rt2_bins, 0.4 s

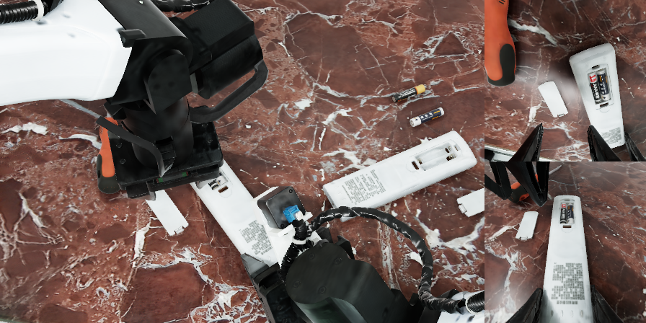R 168 20 19, 58 60 -55, 71 -70 -2, 49. L 206 132 65, 3 -2 -100, 44 -90 3, 46. Camera -107 -4 700, 49 10 -87, 19 -98 0

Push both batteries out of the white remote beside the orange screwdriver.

0 128 128 128 128 128 128 235 139 126 128 122 129 70 68
